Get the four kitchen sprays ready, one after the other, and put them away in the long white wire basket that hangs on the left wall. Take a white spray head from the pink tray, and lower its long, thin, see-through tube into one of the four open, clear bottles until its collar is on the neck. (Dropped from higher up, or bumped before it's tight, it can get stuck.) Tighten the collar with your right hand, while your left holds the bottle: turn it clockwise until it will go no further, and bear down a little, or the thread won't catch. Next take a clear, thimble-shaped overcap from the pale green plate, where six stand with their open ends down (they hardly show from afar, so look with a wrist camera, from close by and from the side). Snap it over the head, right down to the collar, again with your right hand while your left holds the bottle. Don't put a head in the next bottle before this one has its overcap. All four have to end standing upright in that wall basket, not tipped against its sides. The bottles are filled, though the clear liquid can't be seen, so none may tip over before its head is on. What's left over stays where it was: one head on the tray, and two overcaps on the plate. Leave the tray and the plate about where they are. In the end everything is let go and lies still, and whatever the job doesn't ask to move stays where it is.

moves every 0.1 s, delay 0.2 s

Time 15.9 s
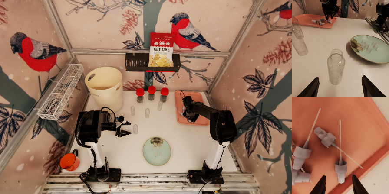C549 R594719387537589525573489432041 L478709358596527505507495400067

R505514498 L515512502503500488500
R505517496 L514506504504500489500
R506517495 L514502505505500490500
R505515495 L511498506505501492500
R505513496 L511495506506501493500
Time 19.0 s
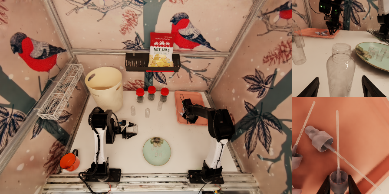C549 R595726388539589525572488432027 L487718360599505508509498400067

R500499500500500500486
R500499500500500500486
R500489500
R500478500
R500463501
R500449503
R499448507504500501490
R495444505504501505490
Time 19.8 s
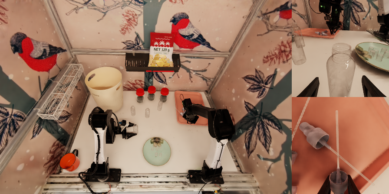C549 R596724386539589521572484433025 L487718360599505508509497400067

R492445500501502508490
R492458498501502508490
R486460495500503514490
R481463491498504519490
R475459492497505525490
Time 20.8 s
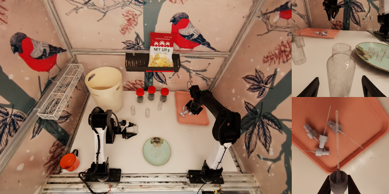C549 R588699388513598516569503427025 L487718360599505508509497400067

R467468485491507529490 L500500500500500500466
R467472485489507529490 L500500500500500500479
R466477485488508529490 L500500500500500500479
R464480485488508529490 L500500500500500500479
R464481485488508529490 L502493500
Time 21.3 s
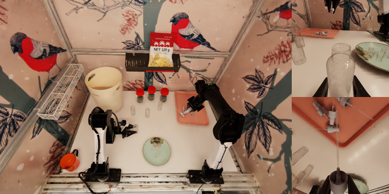C549 R580687385482598509558518421025 L487718360600505508509497400035

R463480487488508529490 L504487501
R466478490489508529490 L518486503500500501490
R467476491489508528490 L532491504499500502490
R474478493492506522490 L530498504497499502490
R476477493492506521490 L531500509497497502490
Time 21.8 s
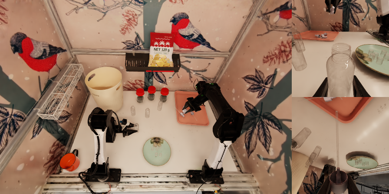C549 R569682380450587497542521412025 L490714360600505506506500400035

R477477493491506521490 L533500514498496503490
R478478494491506520490 L533500515499496503490
R478479493490506521490 L538501514499496502490
R476480492489506522490 L538501514498495502490
R478482491489505521490 L535501515498495502490
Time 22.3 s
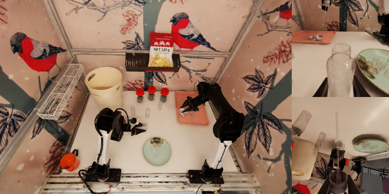C549 R563677378433574494530521407025 L505714361600508502502500400035

R478481491489505521490 L537504514497495502490
R478478492489506522490 L537506515497495502490
R479478493490506521490 L535508514497495501490
R480475494490506522490 L536511513496495501490
R480470495492506522490 L537513513495495501490
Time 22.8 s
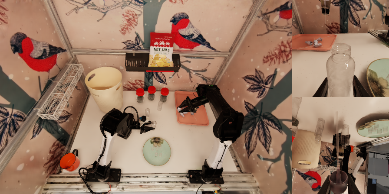C549 R558674376419558491520513403025 L521711364600508502502503400035

R481469495494505521490 L535512513495495501490
R482468495494505520490 L536510513495496500490
R484467495496504519490 L532511513495495500490
R486466495497504518490 L529512512495495500490
R487468495498503516490 L524512510496496500490
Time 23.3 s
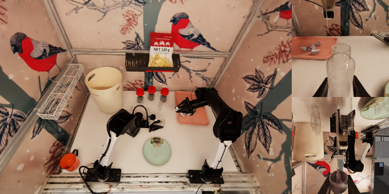C549 R554671376409541491511502401025 L536711367600507501501502400035

R489474495500502513490 L520512509496496500490
R490480495501501510490 L516512509497496500490
R491484494502500508490 L513513508497496500490
R492484495503500507490 L511512507497497500490
R492484495503500507490 L510512507497497501490
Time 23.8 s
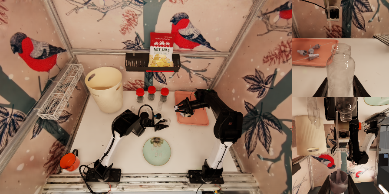C549 R552670376405530493507497400025 L545712369600506502502500400035

R492484494504499506490 L509511507497497501490
R492484494503499506490 L509511506498497500490
R493483494504499506490 L509512505498497500490
R493483494503499506490 L506513504498497500490
R493482494503499506490 L503512504498497500490
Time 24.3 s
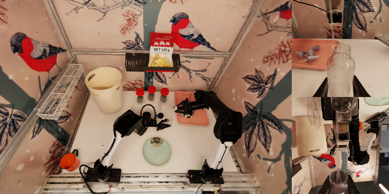C549 R552671376405529493506497400025 L549712370600506502502500400035

R493481495503499506490 L501510505498497500490
R493481495503499505490 L501509505
R493481494503499505490 L501508505
R494483495503499504490 L501508505
R496488496502500503490 L501507503
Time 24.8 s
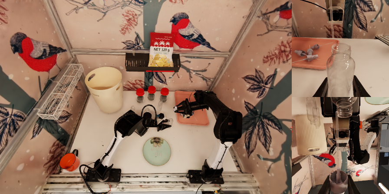C549 R551671376404528494506497400025 L550713369600506503503499400035

R498494498 L501503502
R500500500 L501498501
R500502501 L501496500
R500502501 L500497500
R500502501
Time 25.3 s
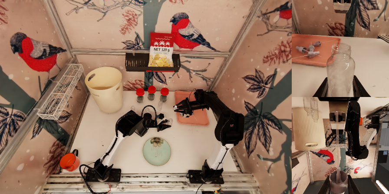C549 R550667374403524494506500400025 L550716371600507505505497400035

R500502501
R500502500
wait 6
R500505500500501502490
R499507499500501504490
R498508499501502505490
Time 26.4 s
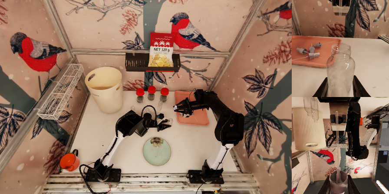C549 R550667374403524494506500400025 L550715371600506505505498400035

R498502500503503506490
R498497501505503506490
R499491503505502505490 L500498500
R499489505505501504490 L500495500
R499490504504500503490 L500496500
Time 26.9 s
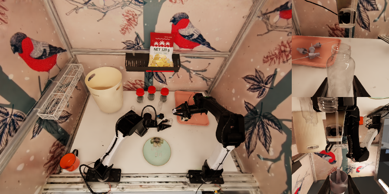C549 R550673373402520496503497400025 L550715371600506505505498400035

R500492502503500502490 L500496500
R500492501503500502490 L500495500
R500493501 L500496500
R500494501 L500495500
R500495500 L500495500
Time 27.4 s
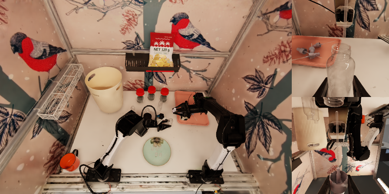C549 R549672373402519497503499400025 L550715371600506505505498400035

R500497500 L500495500
L500494500
L500494500
L500494500
L500496500
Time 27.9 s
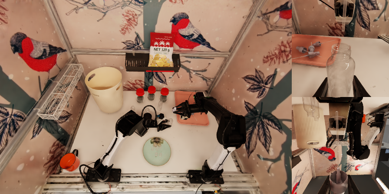C549 R549670373402517497503501400025 L550715371600507505505497400035

hold
hold
L499502499
L499502499
hold
hold
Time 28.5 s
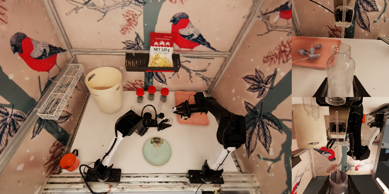C549 R549670373402517497503501400025 L550714371600506505505498400035

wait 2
R498506501500500498490
R496512501
R496521500
R498530499
R500535500499501497490
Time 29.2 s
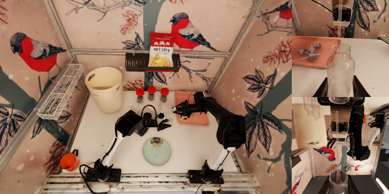C549 R549671374402517497503502400025 L550714371600506505505497400035

R501537502
R501537502499500497490
R501531503498500497490
R501531503497500497490
R501531501497500497490
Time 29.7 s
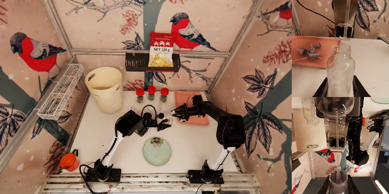C549 R548678373402517497503503400025 L550714371600506505505497400035

R501531500497501498490
R501531500497501498490
R501530500497501498490
R501527502497500498490
R501527502497500497490
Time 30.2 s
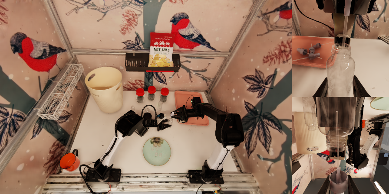C549 R548683373402518498503504400025 L550714371600506505505497400035

R501527501496500497490
R501522501497500498490
R501519500497500498490
R501519500497501498490
R501518500497501498490
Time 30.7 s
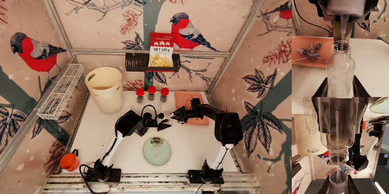C549 R548686373402518497503503400025 L550714371600506505505497400035

R501518499497501498490
R501516499496500498490
R501514499496500498490
R501512500497500498490
R501505499
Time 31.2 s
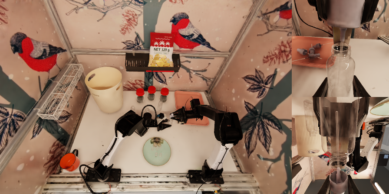C549 R548689373402518497503503400025 L550714371600506505505497400035

hold
hold
hold
hold
hold
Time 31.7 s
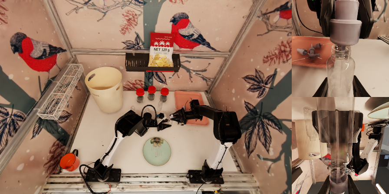C549 R548691373402520497503501400025 L550714371600506505505497400035

hold
hold
R502501503
R504503504
R504503504
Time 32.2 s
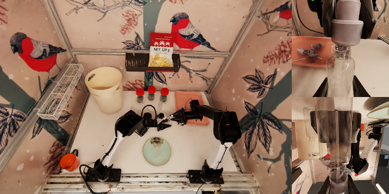C549 R548691373402520497503500400025 L550714371600506505505497400035

R503502503
R503500502
R503499503
R503499503
R503499504
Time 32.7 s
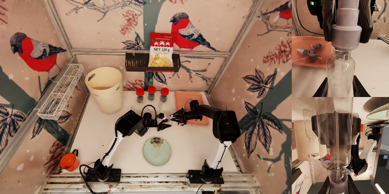C549 R548692373402520496504501400025 L550714371600506505505497400035

R502500503
hold
hold
hold
hold
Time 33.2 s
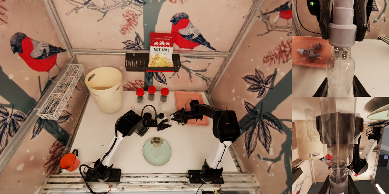C549 R549692374402520496504501400025 L550714371600506505505497400035

R500503500499500500490
R500507500497500500490
R500509500497500500490
R500510500496500500490
R500509500497500500490
R500508500497500500490
R500506500
R500504499
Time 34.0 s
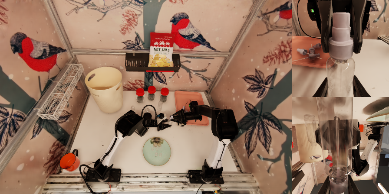C549 R549695374402519496504497400025 L550714371600506505506497400035

R500504499
R500504499
R500504499
R500504499
R500504499
R500503499
R500503499
R500503499
R500503499
R500503499
R500503499
R500503499
R500502499
R500502499
R500502499
R500502499
R500502499
R500502499
R500502499 L501498500
R500502499
R500502499499500499530 L501498500
R500501499499500499530 L501498501
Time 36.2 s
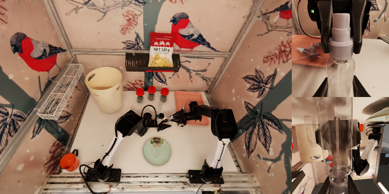C549 R549696374402519495504496400025 L550715371600507505506497400035

R500500500500500500521
R499492501 L500503500
R499490502502500503500 L499506499498500502490
R499490502502500503500 L499506500498500502490
R499491502500499496500 L499511500498500502490
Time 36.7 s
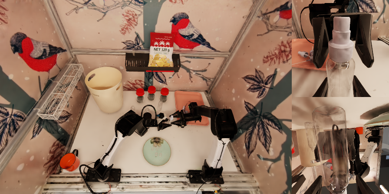C549 R549699373403522495504494400053 L551713371600504505505500400035

R499491501499497488500 L499516499497500502490
R500491502500497488500 L500515499498500502490
R500493500500496485500 L499519500498500502490
R499496495499496484500 L500518500
R499496495499495483500 L500517500
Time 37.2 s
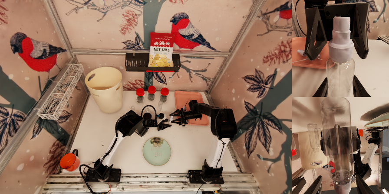C549 R550698375404528494504493400053 L550714371600505505505499400035

R500495496499495480500 L500513499
R501494497500495476500 L499509500
R502494496500495473500 L500506500
R503495495500495472500 L500506500
R505495495500496471500 L500506500
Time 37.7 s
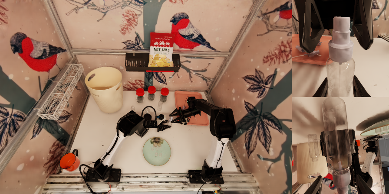C549 R549699375412546489507489401053 L550718371600506505505497400035

R506496495501497470500 L499507500
R507497495501498470500 L499506500
R508496496503498470500 L499505500
R509496498504499470500 L500505500
R510496499505499470500 L500505500
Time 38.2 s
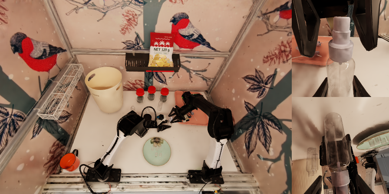C549 R547699374434573483511487401053 L550718371600505505505499400035

R510495499507500470500 L499505500
R511494500508500470500 L499505500
R512494500509500470500 L499505500
R512493503511501471500 L499505500
R513493504512501471493 L499505500
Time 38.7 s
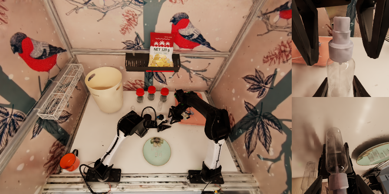C549 R547701373463592485511488401053 L551718371600505505505499400035

R513492504513501471493 L500505499
R512489505514478480495 L500504499
R512488506514456487500 L500504499
R512488506512437493500 L499504500
R510488505512426495500 L499504500
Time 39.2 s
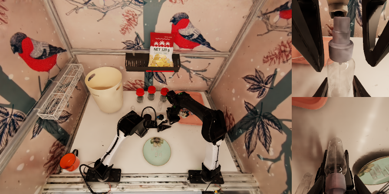C549 R546703372490599493520495402047 L551718371600505505505499400035

R508488505511420497500 L499504500
R506488504511417498500 L499504500
R504487502509415499500 L499504500497500502490
R500488500508413499500 L499504500497500502490
R500488500508414499500 L500504499497500501490
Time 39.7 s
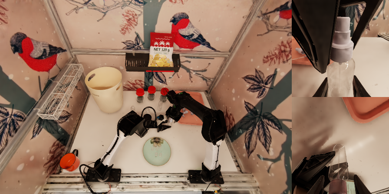C549 R549703373496600497586502450046 L551718371600505504504501400035

R499487502509414500500 L500504499497500501490
R499487502508437500500 L500504499497500501490
R499488503507459500500 L499504500
R499488503506478500500 L500504499
R499488503505488500500 L500504499
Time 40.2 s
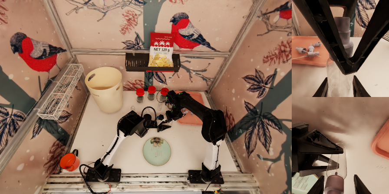C549 R551703371496600498594505533046 L551718371600505505505500400035

R499488503505493500500 L500504499
R499488503504495500500 L499504500
R499488503504497500500 L499504499
R499489503504499500500 L500504499
R500493502 L500504499
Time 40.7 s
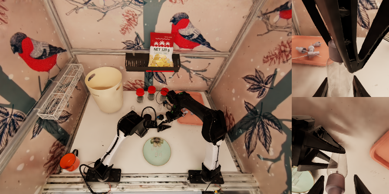C549 R551702371496600499586504550046 L551718371600505505505499400035

R500497501 L500504499
L500503500
L500504499
L499504500
R500502500 L499503500
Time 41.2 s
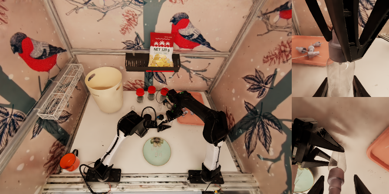C549 R550700372496600502586503551046 L551718371600505505505499400035

L499503500
R500502500 L500503499
R500502500 L500503499
L500503499
L499503500
L499503500
L499503500
L500503499
L500503499
L500503499
L500503500
R499502500499499503500 L499503500
R497503500499499506500 L499503500
R497503500499499505500 L500503500
R498503499499498504500 L500503499
R500506499500499503468 L500503499
R501509500500499502468 L500503500
R502509499497523502483 L499503500
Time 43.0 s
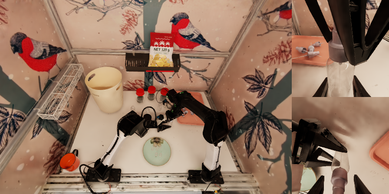C549 R549700371493600501586506551039 L551718371600505505505499400035

R501508499495546503489 L499503500
R501508498492566503489 L500504499
R500508498491577503489 L500504499
R500507498490583503490 L500503499
R500507498490585503490 L499503500
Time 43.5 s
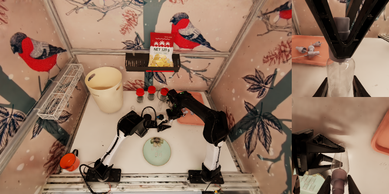C549 R549700372493600501599507514026 L551718371600505505505498400035

R500508498490586503490 L499504500
R500507498490587503490 L499504500
R499506498490588503490 L500503499
R499506497490588503490 L500504499
R499503498492565503490 L500504499
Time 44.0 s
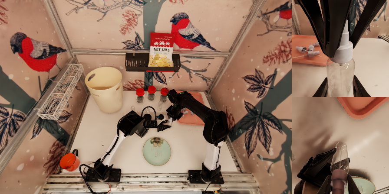C549 R549700373493600500565504424025 L551718371600505505505498400035

R499500498495541503490 L499503499
R499500499499498502517 L499503499
R498501499503465502517 L499504499
R498500499506440501512 L499504499
R500501500508426500500 L499503499
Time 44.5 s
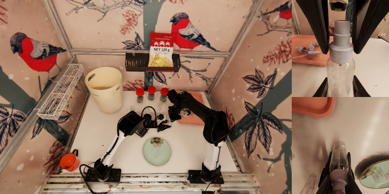C549 R548701374492600499517500402034 L551718371600505505505497400035

R501501500509419500500 L499503499
R502501501510415500500 L499503499
R502501501510413499500 L499503499
R502501501510412499500 L499503499
R502501501510412499500 L499503499
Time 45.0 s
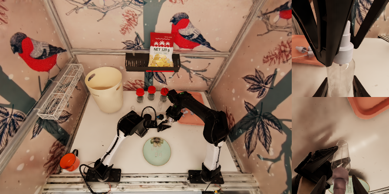C549 R548700372491600499586507449041 L551718371600505505505498400035

R502501501510412499500 L499503499
R502501501508435499500 L499503499
R502501501505459499500 L499503499
R502504501503478499473 L499503499
R503507501502489500473 L499503499
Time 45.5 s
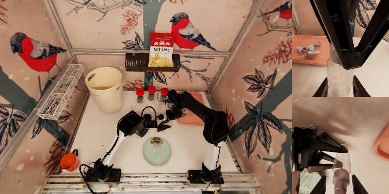C549 R549701371491600501592508539041 L551718371600505505505498400035

R502507501498517500485 L499503499
R502507500495543501489 L499504499
R501507499492564501489 L499503499
R501507499491576501489 L499503499
R501507498490583502490 L499503499
